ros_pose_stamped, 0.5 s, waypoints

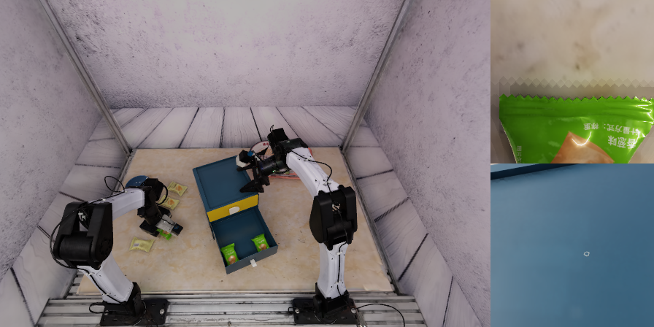R 375 -42 235, -9 85 -52, 99 12 4, 86. L 288 286 20, -1 -3 -100, -91 41 0, 49. Camera -126 -58 892, 66 0 -75, 0 -100 -1
right_pose: {position: {x: 0.3750, y: -0.0423, z: 0.2347}, orientation: {x: -0.571, y: -0.657, z: -0.338, w: 0.358}}
right_gripper: {position: 0.0860}
left_pose: {position: {x: 0.2876, y: 0.2858, z: 0.0201}, orientation: {x: 0.543, y: -0.840, z: 0.007, w: 0.013}}
left_gripper: {position: 0.0488}

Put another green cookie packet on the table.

right_pose: {position: {x: 0.3747, y: -0.0497, z: 0.2060}, orientation: {x: -0.601, y: -0.651, z: -0.298, w: 0.355}}
left_pose: {position: {x: 0.2614, y: 0.2546, z: 0.0863}, orientation: {x: 0.519, y: -0.852, z: 0.056, w: -0.032}}
left_gripper: {position: 0.0633}
